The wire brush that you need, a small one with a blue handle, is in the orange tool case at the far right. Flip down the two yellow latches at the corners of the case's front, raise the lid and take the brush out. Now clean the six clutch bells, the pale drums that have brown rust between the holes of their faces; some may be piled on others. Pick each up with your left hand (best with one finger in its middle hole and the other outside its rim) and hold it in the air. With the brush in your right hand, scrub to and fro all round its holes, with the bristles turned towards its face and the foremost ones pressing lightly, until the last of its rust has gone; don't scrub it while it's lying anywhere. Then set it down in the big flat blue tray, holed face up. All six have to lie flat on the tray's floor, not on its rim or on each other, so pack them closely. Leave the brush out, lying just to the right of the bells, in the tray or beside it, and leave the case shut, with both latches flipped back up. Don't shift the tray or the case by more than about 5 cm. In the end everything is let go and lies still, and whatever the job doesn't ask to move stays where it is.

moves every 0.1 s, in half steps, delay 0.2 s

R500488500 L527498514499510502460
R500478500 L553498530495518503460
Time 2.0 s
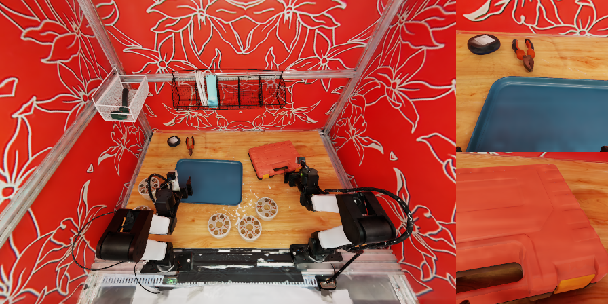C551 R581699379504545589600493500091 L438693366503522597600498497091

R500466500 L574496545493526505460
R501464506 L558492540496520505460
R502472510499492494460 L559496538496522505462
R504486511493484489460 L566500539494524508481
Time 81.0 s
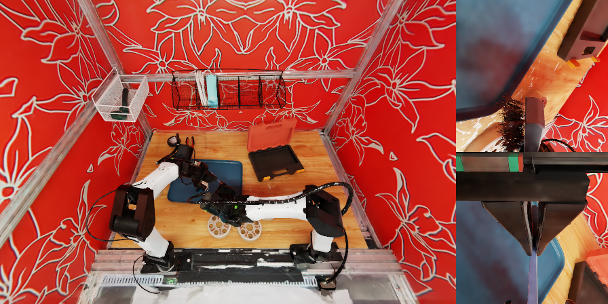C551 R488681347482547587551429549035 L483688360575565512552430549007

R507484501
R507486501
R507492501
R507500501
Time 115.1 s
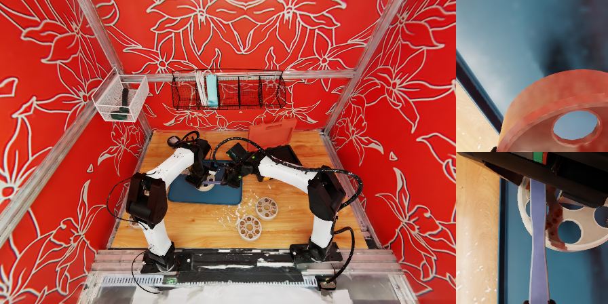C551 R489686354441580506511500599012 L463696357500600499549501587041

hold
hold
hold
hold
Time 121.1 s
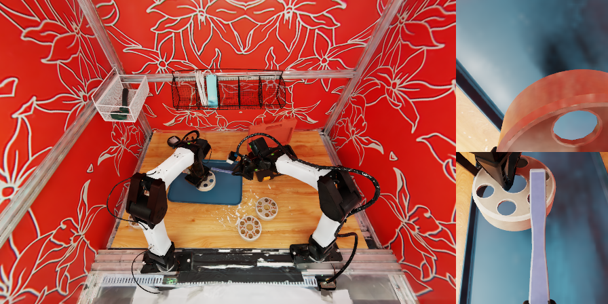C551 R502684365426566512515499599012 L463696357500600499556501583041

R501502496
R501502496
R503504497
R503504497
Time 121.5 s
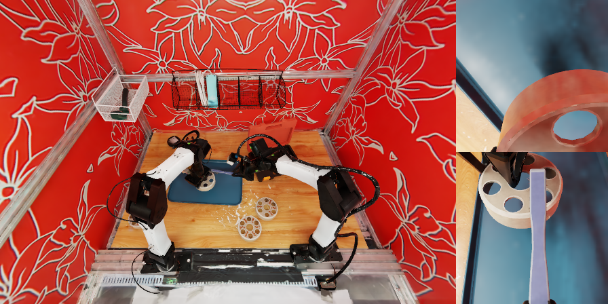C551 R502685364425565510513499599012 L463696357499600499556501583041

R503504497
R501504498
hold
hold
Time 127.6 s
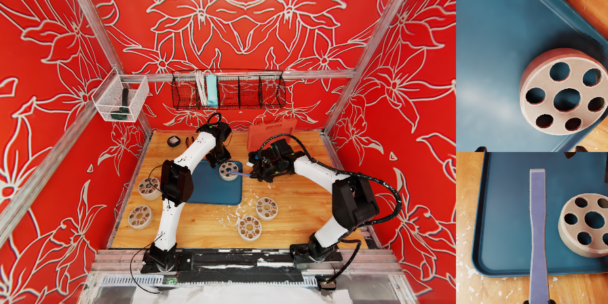C551 R523685362425566509513501599012 L484692382505600508585492552059

L436508489499512502500
L434496489503512500500
L417490484503512500500
L431486492506508499500
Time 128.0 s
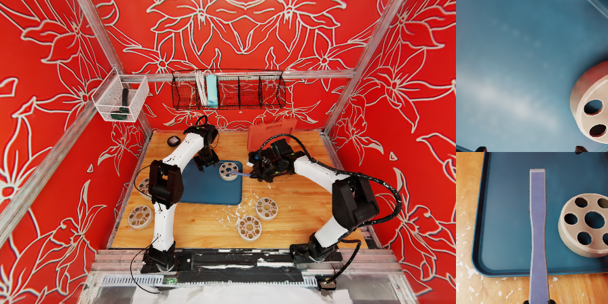C551 R523685362425566509513501599012 L469695377502600502587498549059

L431490492506510499500
L431496490503512500500
L419498485502514501500
L431496490503510500500
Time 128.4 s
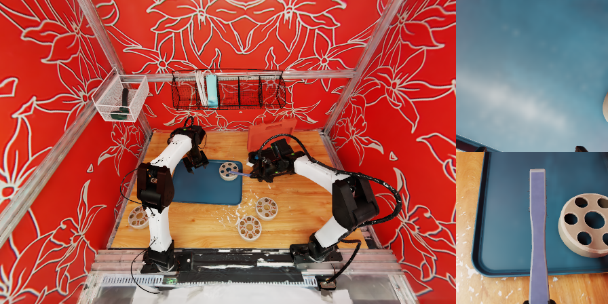C551 R523685362425566509513501599012 L457693374502600503589497546059

L432494488503512500500
L431494487503512500500
L419496482502514501500
L431496487502510501500
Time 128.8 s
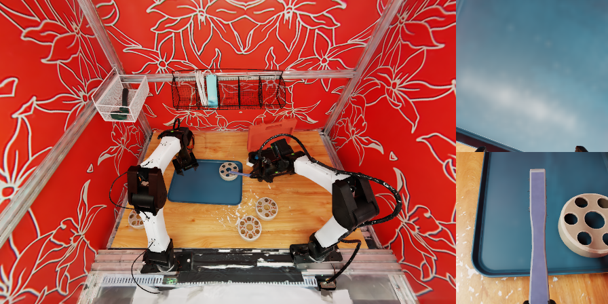C551 R523685362425566509513501599012 L445693372502600502591498542059

L432496485502512501500
L430496484502514501500
L417498481502514501500
L430496484502510501500
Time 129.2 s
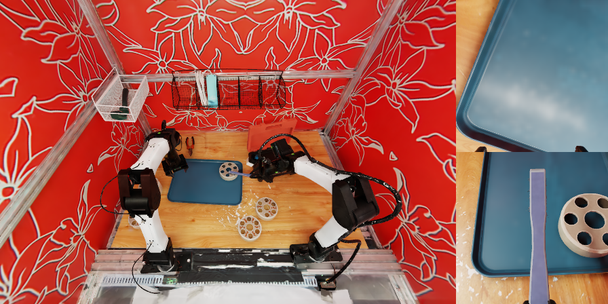C551 R523685362425566509513501599012 L434693370501600502592498539059

L430496484502512501500
L430498484502514501500
L418498479500514503500
L430498481500510503500
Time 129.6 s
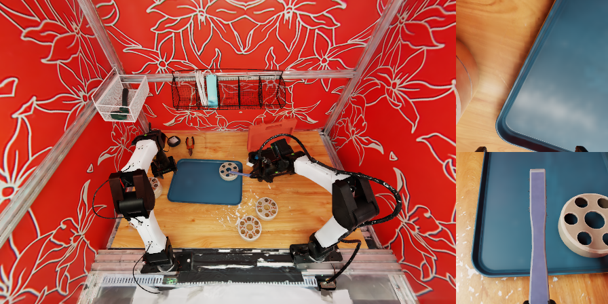C551 R523685362425566509513501599012 L423693368501600502593498536059

L431496480500512503500
L430496478500514503500
L421496476500514503500
L430496478499512504500
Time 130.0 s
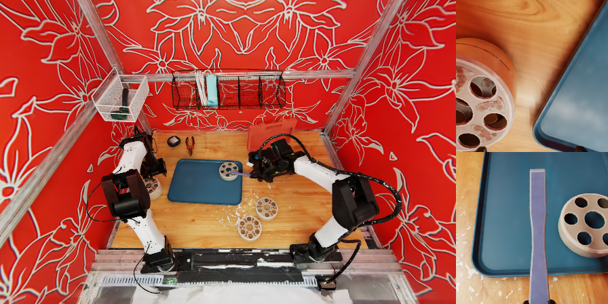C551 R523685362425566509513501599012 L410693365501600502595499532059

L440496484497512503500
L449496489497512503500
L452496492499510502500
L452502492499506502500
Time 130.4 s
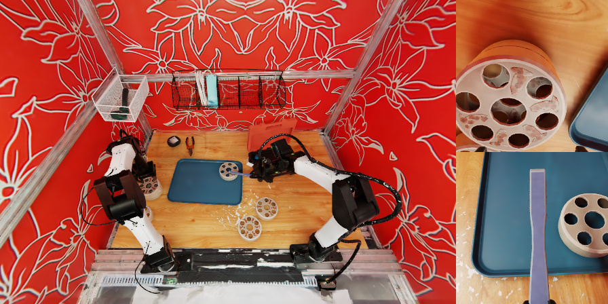C551 R523685362425566509513501599012 L400692362500600502596499528059

L461506494496506502500
L468508497496506502500
L473508498496504502500
L473510496
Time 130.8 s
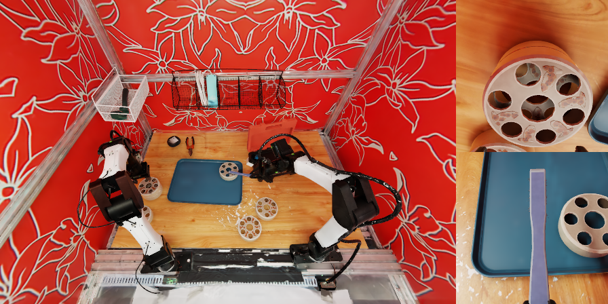C551 R523685362425566509513501599012 L395691360500600503597500526059

L471508497
L470508499497502500500
L476508501
L482510500
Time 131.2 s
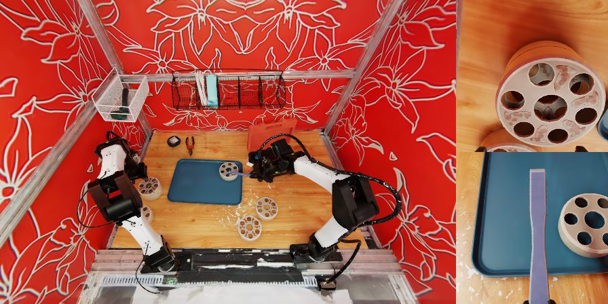C551 R523685362425566509513501599012 L391691360499600503597500524059

L489510501
L490510502
L490510502
L490510502
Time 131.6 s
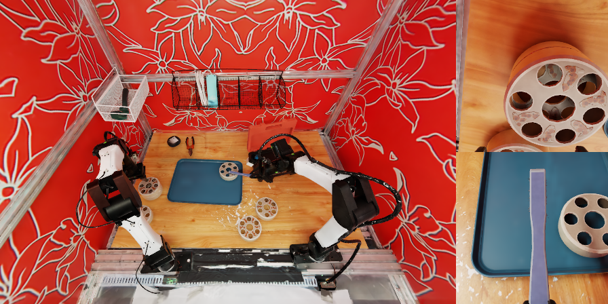C551 R523685362425566509513501599012 L390691359499600503597500523059

L492508501
L494504501
hold
hold
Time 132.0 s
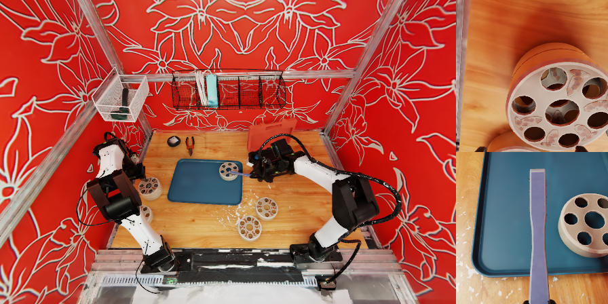C551 R523685362425566509513501599012 L390692360500600501597500523059

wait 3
L500522497
L500540497
L501546496
L501548496
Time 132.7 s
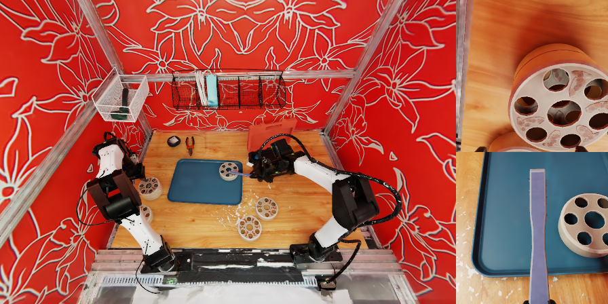C551 R523685362425566509513501599012 L389693360499600501597501523059

L497542500
L499540502
L498532499
L500528500
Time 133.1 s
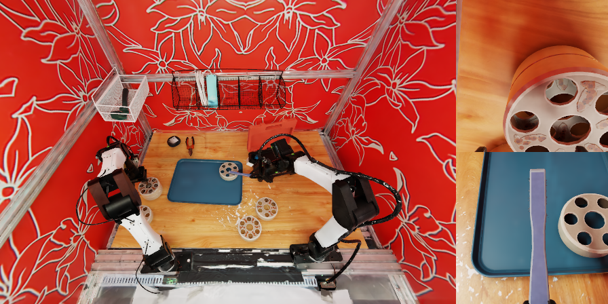C551 R523685362425566509513501599012 L389698359499600501597500523059

L500526500
L501530498
L501532496
L502532494
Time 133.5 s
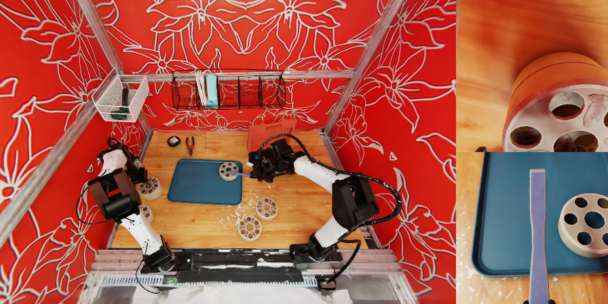C551 R523685362425566509513501599012 L389701360499600502597501524059

L501528496
L501520496
L503516497
L502514494
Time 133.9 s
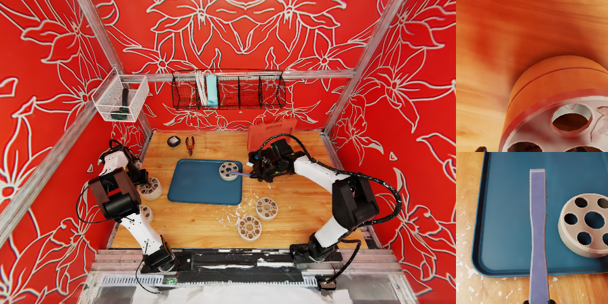C551 R523685362425566509513501599012 L389704360499600502597501523059

L504514493
L504514493
L504512493
L502508494
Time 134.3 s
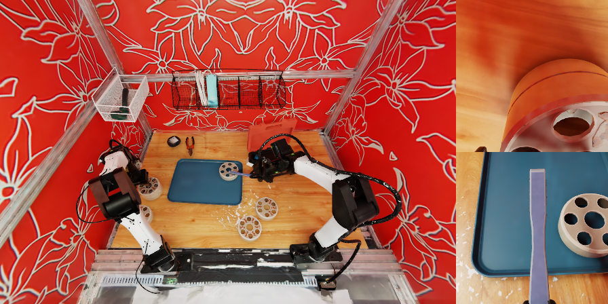C551 R523685362425566509513501599012 L389705360499600502597501523059

L501504498
hold
L500502500500500500461
L501502498497500500461
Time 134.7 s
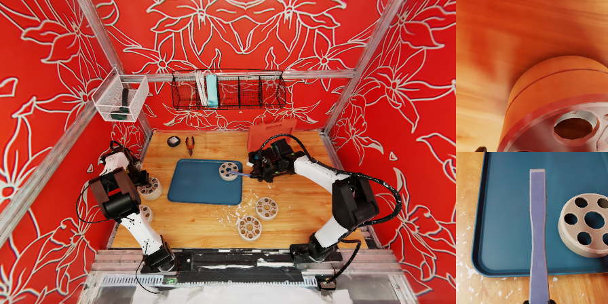C551 R523685362425566509513501599012 L389706359499600501597501523059

L501500498498500499478
L501500498498498499480
L501500498498498499480
L501500498498498499480
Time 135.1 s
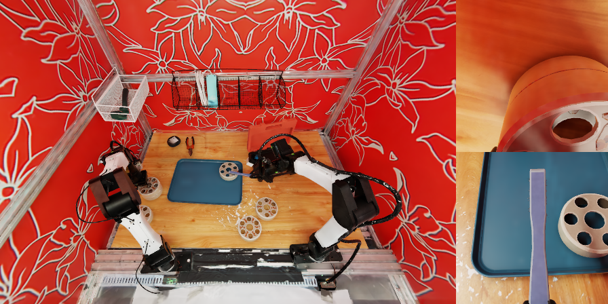C551 R523685362425566509513501599012 L389706359499600501597501523041

L503470500498500499490
L506442499
L507416498
L536414504503510500490
L564424504504520501490
L582436498504524501490
L598442498506528499490
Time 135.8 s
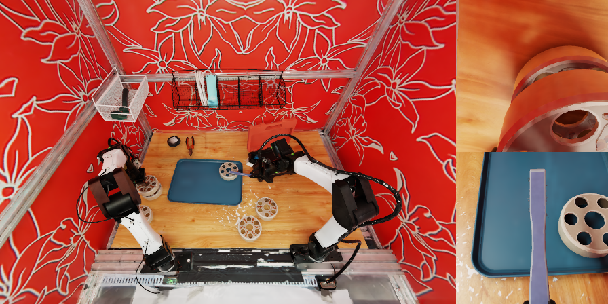C551 R523685362425566509513501599012 L389700359499600498598501522041

L598452495508528499490
L596462494508528499490
L596468496508528499490
L597468502510530500490
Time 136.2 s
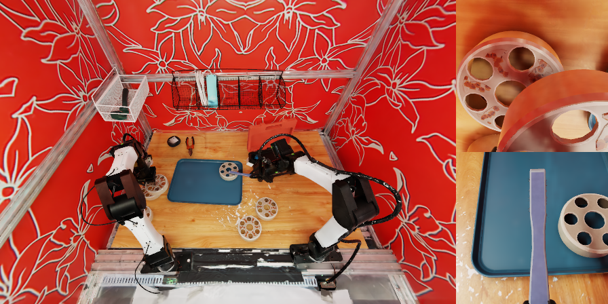C551 R523685362425566509513501599012 L405697358499600496600501505041

L593468507511528499490
L593468507513528500490
L591468505513526497490
L593470504513526497490
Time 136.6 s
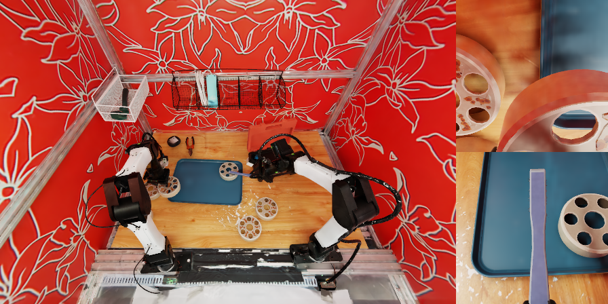C551 R523685362425566509513501599012 L420698358498600495599501487041

R484500482 L593470504513524497490
R468500463 L596470504513524497490
R458500447 L594470502511522496490
R457498439 L594470502511522496490
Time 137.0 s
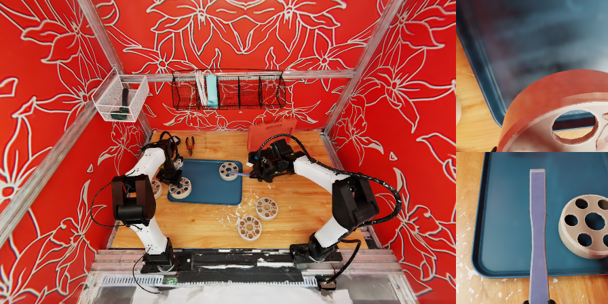C551 R520686360425566508511500599012 L434699358497600496596501471041

R461490447502508501490 L594470502511522496490
R464490455503510503490 L588472503509520495490
R476492472502510501490 L566472505509514495490
R482494480502510501490 L555472509509510495490
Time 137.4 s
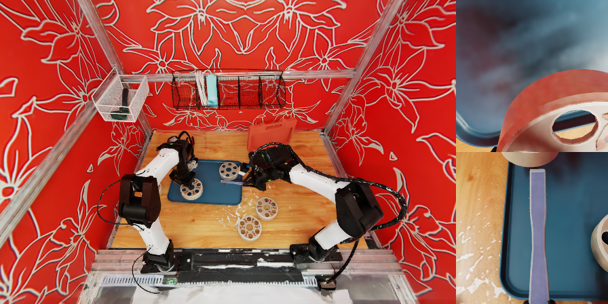C551 R512686349425566506509501600012 L449699357497600497590502456041

R486494483502510501490 L551474514509508495490
R487496479502508501490 L553474515509508495490
R488494480502508501490 L553474515508508494490
R490492487502508501490 L545474514508506494490
